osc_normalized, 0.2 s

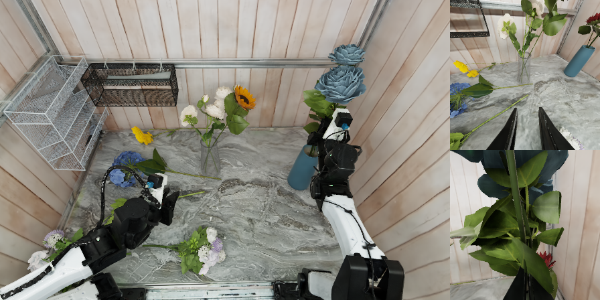R 412 -364 404, 96 -14 25, -13 -99 -5, 3. L 250 108 249, 85 -41 -34, -42 -91 5, 30. Camera -117 -42 901, 63 -2 -77, -3 -100 0

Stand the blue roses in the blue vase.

[0.031, 0.006, -0.122, -0.017, 0.048, 0.008, 1.00, 0.018, 0.039, 0.001, 0.036, 0.091, 0.094, 0.35]
